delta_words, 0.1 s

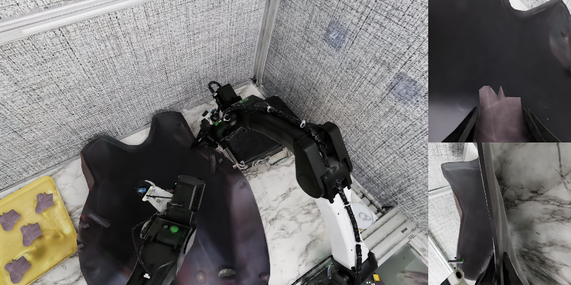R -67 641 383, -78 57 -25, 60 79 -9, 8. L -117 640 219, -27 75 61, 54 -41 73, 50. Camera 752, -1 85 53, 100 1 0

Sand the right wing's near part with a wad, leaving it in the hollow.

R right 0 close 6 L left 13 down 21 away 35 tipnear 3 cw 8 tipleft 3 close 39
